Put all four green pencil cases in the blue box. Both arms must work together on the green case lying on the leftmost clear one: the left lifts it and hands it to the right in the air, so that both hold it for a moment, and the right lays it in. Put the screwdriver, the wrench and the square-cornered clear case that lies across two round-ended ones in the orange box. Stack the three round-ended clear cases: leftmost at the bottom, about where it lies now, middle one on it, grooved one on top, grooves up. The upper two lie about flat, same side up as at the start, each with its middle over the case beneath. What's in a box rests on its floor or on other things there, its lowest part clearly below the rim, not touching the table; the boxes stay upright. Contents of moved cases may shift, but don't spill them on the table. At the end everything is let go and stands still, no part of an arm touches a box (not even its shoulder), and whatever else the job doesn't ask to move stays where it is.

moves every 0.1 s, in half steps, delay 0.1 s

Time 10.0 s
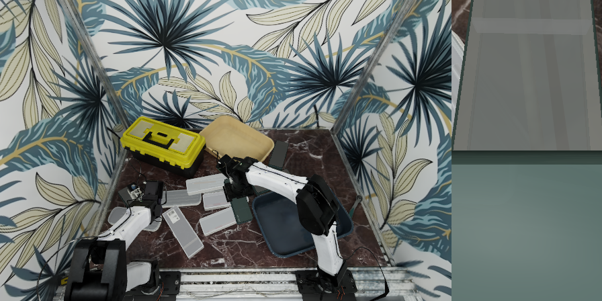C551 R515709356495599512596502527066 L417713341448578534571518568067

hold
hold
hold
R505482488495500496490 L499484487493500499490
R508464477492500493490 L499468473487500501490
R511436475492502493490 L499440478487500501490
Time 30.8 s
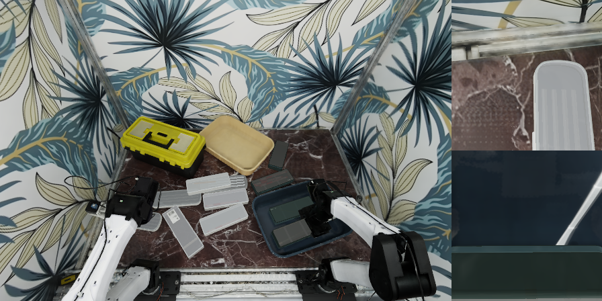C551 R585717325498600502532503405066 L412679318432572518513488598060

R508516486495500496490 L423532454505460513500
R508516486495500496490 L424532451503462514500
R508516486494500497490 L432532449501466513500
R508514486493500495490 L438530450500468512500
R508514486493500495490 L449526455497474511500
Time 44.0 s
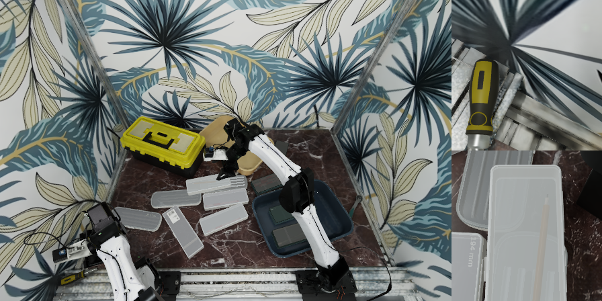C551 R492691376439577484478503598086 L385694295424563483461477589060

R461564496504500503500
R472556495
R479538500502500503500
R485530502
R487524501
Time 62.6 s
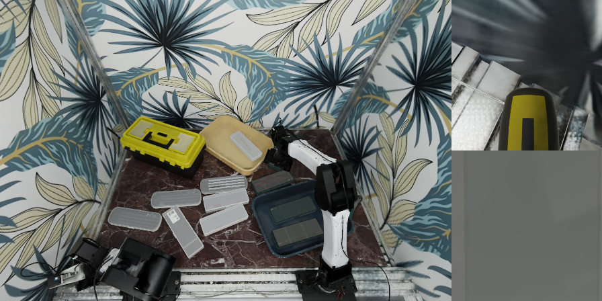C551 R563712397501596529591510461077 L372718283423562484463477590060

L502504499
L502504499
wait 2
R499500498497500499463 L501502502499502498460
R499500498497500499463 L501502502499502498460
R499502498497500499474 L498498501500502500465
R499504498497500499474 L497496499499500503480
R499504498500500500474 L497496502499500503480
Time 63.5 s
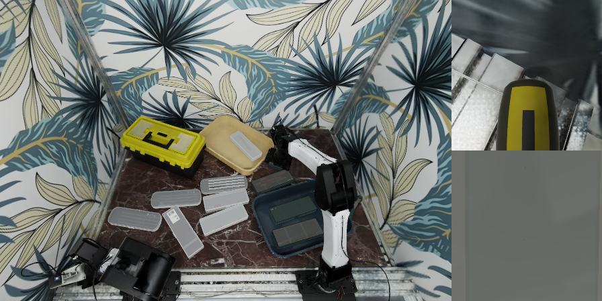C551 R563711397502596528591510461068 L373719283424563484463478590027

L497496502501500502480
L497496499
L497496499
L497496502
L498496501
L497496499
L497496499
L498496501
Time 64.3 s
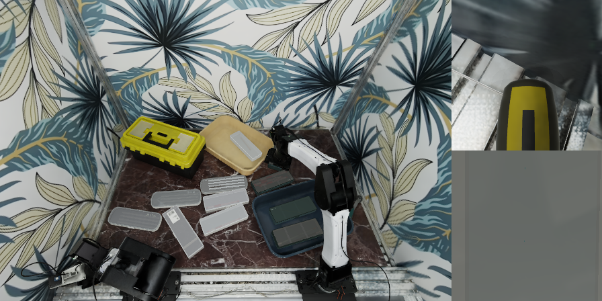C551 R563711398502596529591510461068 L373719283424563484463478590027

L497496502
R500500496 L498496501
R500500496 L497496499
R500500496 L498496501
R500500496 L497496499
R500500496 L498496501
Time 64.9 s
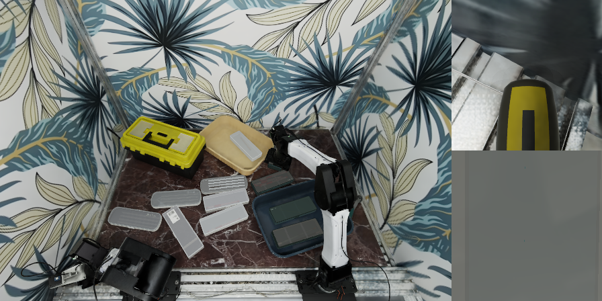C551 R563712398501596529591511461067 L373719284424564485463478590027

R500500496 L497498499
R500500496 L497498499
R500500496 L497498499
R500500496 L496498500
R500500496 L497498502
R500500496 L497498499
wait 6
R508484482496500500490 L516498496496498493490
R515470462493500499490 L534500490491496484490
R518446451492502498490 L539484492489494485490
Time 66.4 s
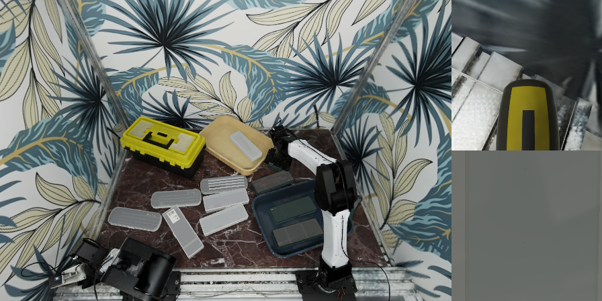C551 R563711396502596528591510461067 L374719284425564485463478590027

R516424454 L538468495489492488490
R512406473505508497490 L531444498492492493490
R509396488516514496490 L521424497493490499490
R509398483526526492490 L523414503494492501490
R511404478533536489490 L529416507496494500490
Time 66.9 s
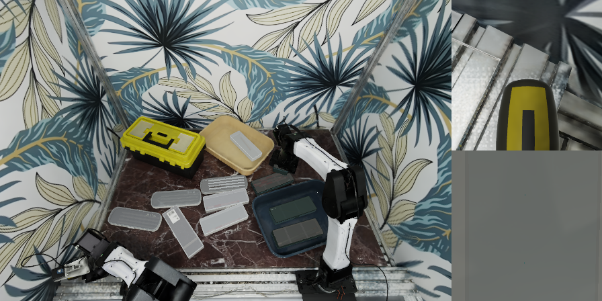C551 R566700385505597522590505457067 L380712288429569487465481592027

R514420460533542486490 L539422512497498499490
R518438446530546483490 L545426514498498501490
R521454440525548484490 L547430517501498502490
R523460439523550485490 L547430517502498503490
R523462439523550485490 L545432518503498505490
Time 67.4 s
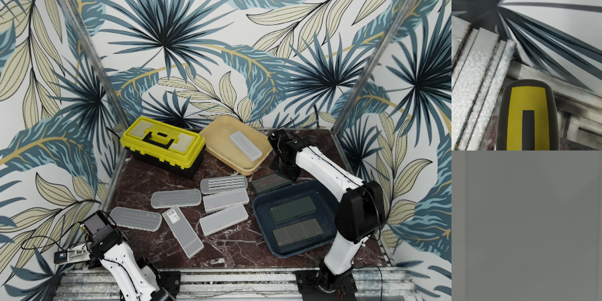C551 R565689370521593531578503438067 L390698298430571497474478594027

R521464435522552483490 L545432518504498507490
R519470432521552484490 L544434521504498507490
R517476428519554485490 L541436520504498507490
R514486428516556488490 L541436523506500506490
R511494430516556491490 L541438523507500508490
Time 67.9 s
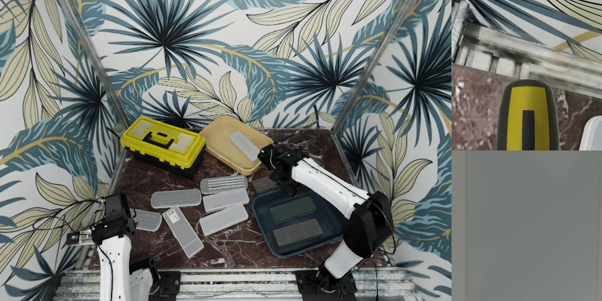C551 R564687355534589530562502421067 L401689308433574508484476596027

R502512439515554498490 L540438526508502507490
R495526446514550504490 L541440528509502509490
R491540468514540513490 L540440530509504509490
R485550486514532520490 L539440533508506509490
R487548501514522520490 L539440533508506509490
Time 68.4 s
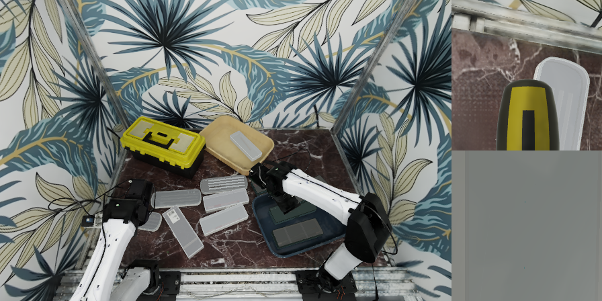C551 R563693342542588522539504408067 L414682319438576519494471596027

R485544511513514518490 L538442536509508509490
R487534514510508513490 L539444537509510509490
R490528515509506509490 L539442537510510510490
R493522516508504507490 L540444539508512509490
R497520515506502503490 L541446541508514509490
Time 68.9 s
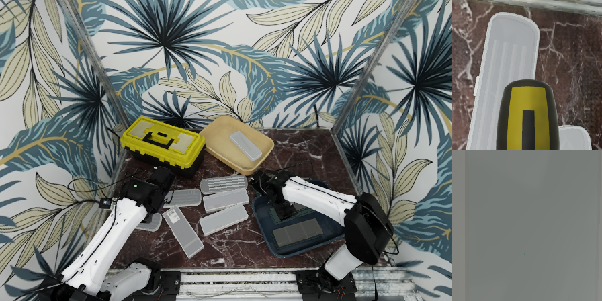C551 R562702340538590521532509406067 L428675330443577529505469595027

R497512515505502502490 L518456524507508512490
R497510515 L521458525507508512490
R499512514 L527456531507510512490
R501516511 L540450546509516511490
R500518512 L546448552510518510490
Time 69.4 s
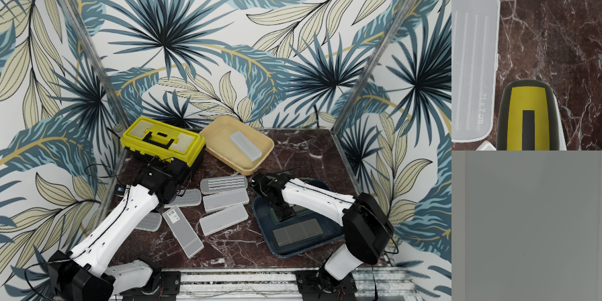C551 R562705340537590522531510406067 L440670339448577536515466593027

R500518512 L544450553509518511490
R500520512 L546450557509518511490
R501516511 L525460541509514511490
R501512511499502498490 L525460541509514511490
R501506511 L530460545509516511490
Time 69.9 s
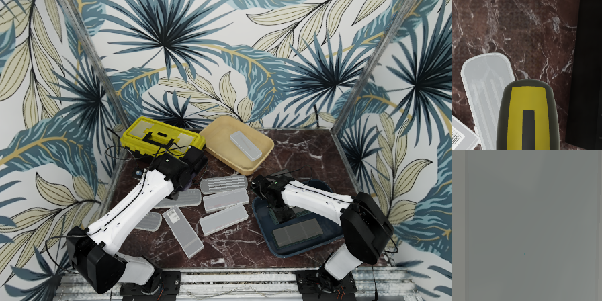C551 R562708340537590523531511406067 L451666348453577543524464590027

R501506511 L547456559509520511490
R501504511 L552458565510522513490
R501504511 L551460566510522513490
R501504511 L549462567510522513490
R499502510 L547462568510520513490
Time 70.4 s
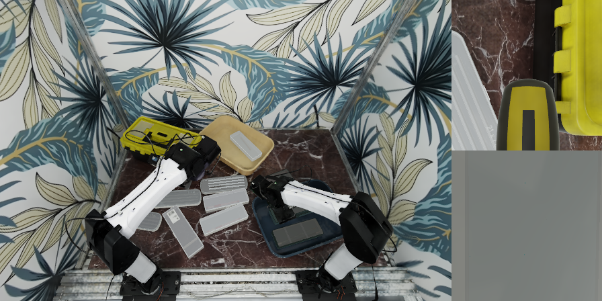C551 R562708339537590522531510406067 L463663358458576550534462586027

R499498510 L548464569510520513490
R499494510 L547466572510520513490
R499494510 L547468572511522515490
R499496507 L547472572511522515490
L547474572511522515490
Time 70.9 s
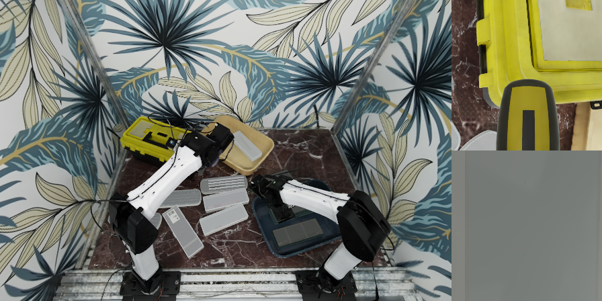C551 R562708340537590522531510405067 L476661373464574556546462580027

L547476575511520515490
L548476577511520515490
L546480577512520514490
L546484577512520514490
L543488577512520514490
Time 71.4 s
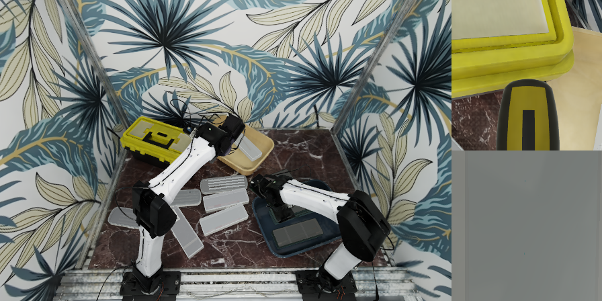C551 R562708340537590522531510405067 L486662386468572562557462573027

L543488581512520514490
L540492583512520514490
L540494583514520513490
L535500583514520513490
L530504586517520514490
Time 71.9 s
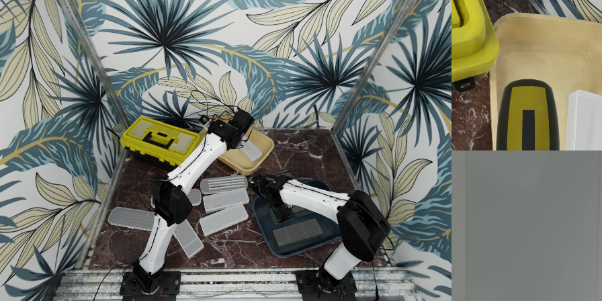C551 R562708341537590522531510405067 L498665400474568568568463563027

L523506590519518513490
L520508592520518512490
L520508592522518511490
L518508593524518510490
L516510590524516510490
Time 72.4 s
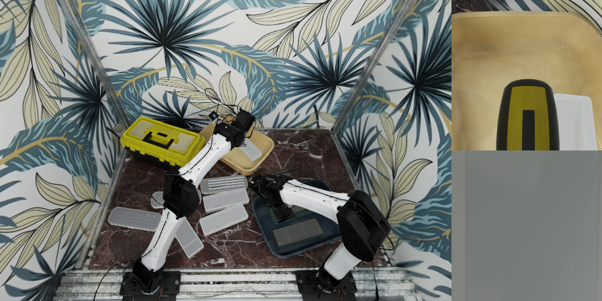C551 R562708341538590522531510405067 L504675414479564574578465552027

L513514589525516511490
L507520586525516511490
L503522583525516511490
L498532579523514512490
L498540579521514513490
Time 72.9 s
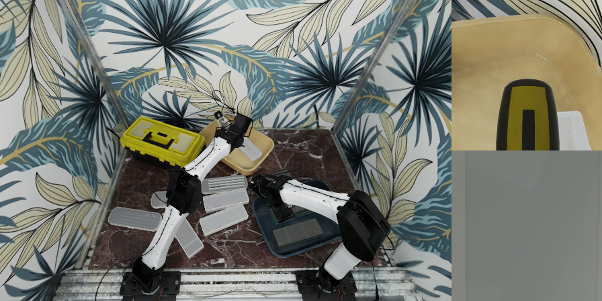C551 R562708341538590522531510405067 L506685427484558580585467540027

L495548574519514513490
L494552567517512514490
L490550560514510513490
L489548554513508511490
L490540543510506510490
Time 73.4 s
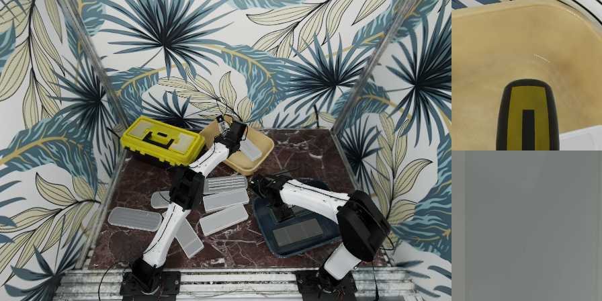C551 R562708341538590522531510405067 L506703437488555583592474531027

L488526536508504507490
L492500530511502503490
L492490527511500503490
L493486525512498500490
L493478525512496500490
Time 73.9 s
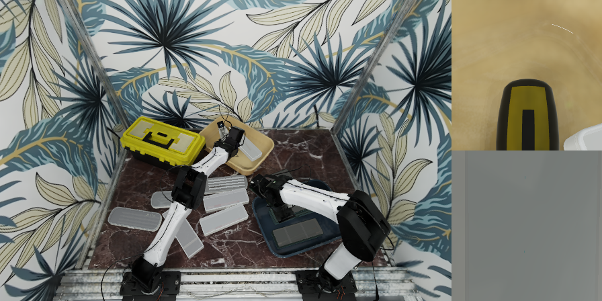C551 R562708341538590522531510405067 L505712438488557581593479529027

L492484523512496500490
L492486523510496501490
L490490519510496501490
L490492519510496501490
L489492518510496501490
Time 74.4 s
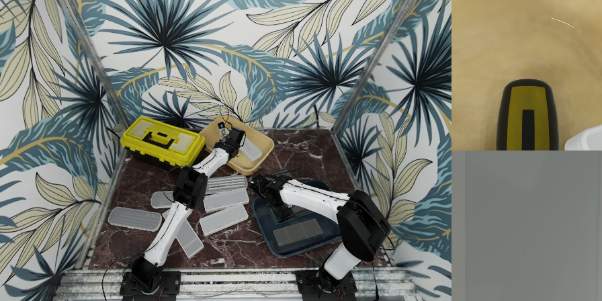C551 R562708341538590522531510405067 L505715439488557581594479528027

L490494519510496501490
L489498518509496500490
L489498518507496501490
L487490519510496501490
L488484520512496500490
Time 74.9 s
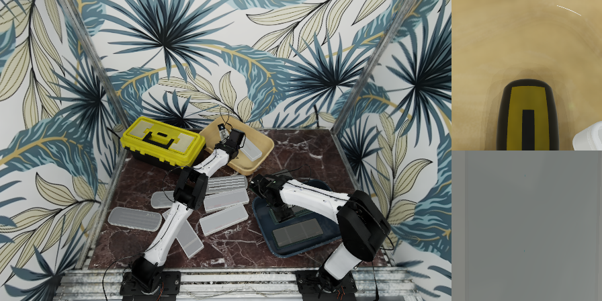C551 R562708341538590522531510405067 L505718439488558581594480529027

L488478520512496500490
L487480519512496500490
L487480519510496501490
L487480519510496501490
L488484516507496501490
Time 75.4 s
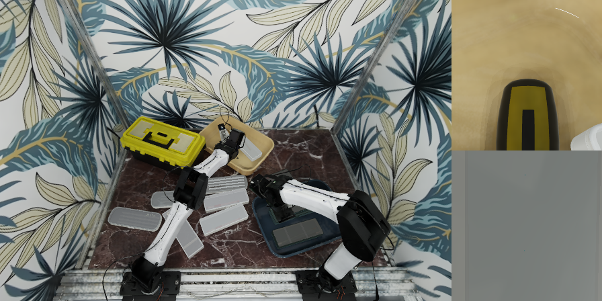C551 R562708341538590522531510405067 L505717439488557581594479528027

L491484512507496501490
L496482509507496501490
L498484505504496500490
L501488502
L502494499
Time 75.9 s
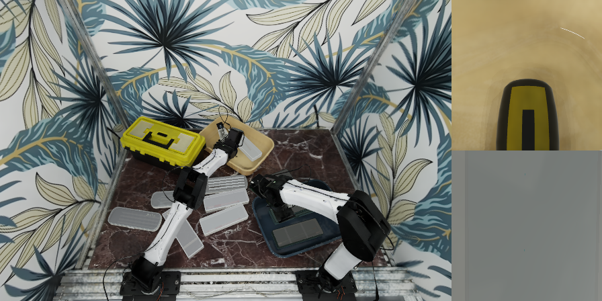C551 R562708341538590522531510405067 L504715442486554583593478529027

L502506495
L502508495
L502508495
L502506495
L503506496
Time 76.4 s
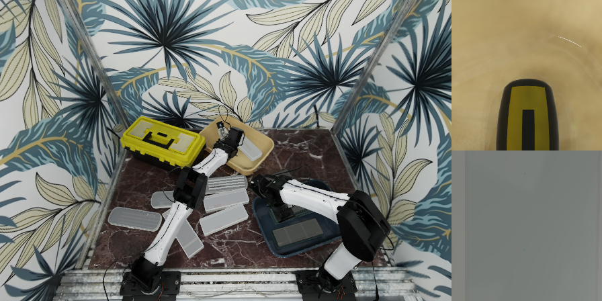C551 R562708341538590522531510405067 L504715442486554583593478530027

L501504497
hold
hold
hold
R500500500500500500514 L503500501500502500514
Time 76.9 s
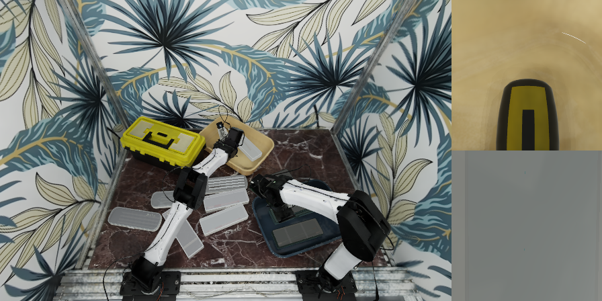C551 R562708341538590522531510405067 L503715441486554583593479530027

R500500500500500500511 L503500501500502500513
R500500500500500500509 L503502501500502500511
L503500501
hold
hold
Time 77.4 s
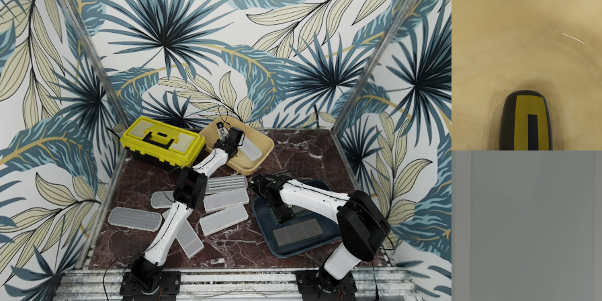C551 R562708341538590522531511405078 L503715442486554583593479530038

R508478489495500496500 L500480500503500498500
R514456481492498493500 L501458502505500497500
R509432479487498498500 L499434498509500495500
R503420477487496505500 L497410495512498493500
R487416489481496520500 L492392482509492491500
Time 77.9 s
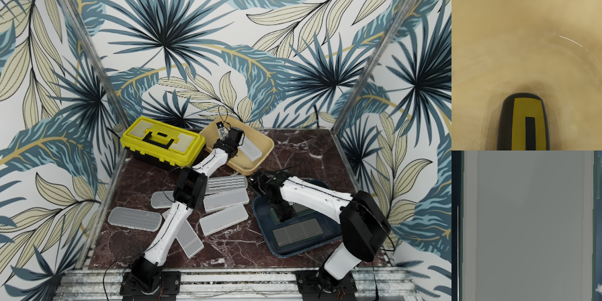C551 R562702341539590520532508405078 L503715442486554583593478530038

R476422498475494533500 L489376472507486487500
R468436516471496535500 L483378457503478485505
R464452525469496531500 L483394441497474483505
R457474533466494526504 L484408431492472482506
R455488539465492524500 L480420424489470481500
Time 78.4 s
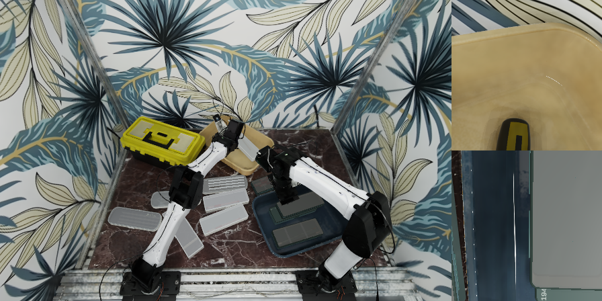C551 R557686349523596514530507405078 L502697438483552584587469537043

R456498543469492527500 L475422422489468481505
R456504548474492528500 L468414422491466480500
R459514541478492526500 L462404420495464480506
R462522538481492524500 L458402418498462480500
R466526529482494521500 L454408414496462481506
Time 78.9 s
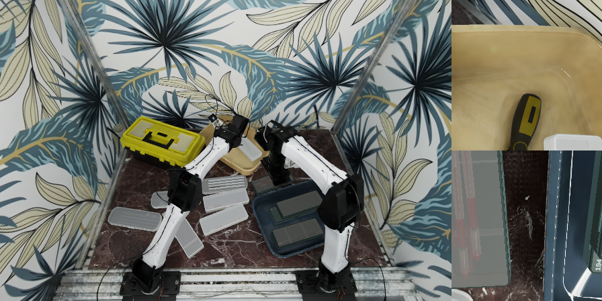C551 R551686363510599502532499405081 L501686427476559577575461554051

R469524527484494520500 L451414413497462483500
R472522520487496519500 L447424410496464484505
R475520516488496516500 L442428409495464487500
R478518510490496515500 L439434408495466487505
R479516512492496514500 L435440408493466488500
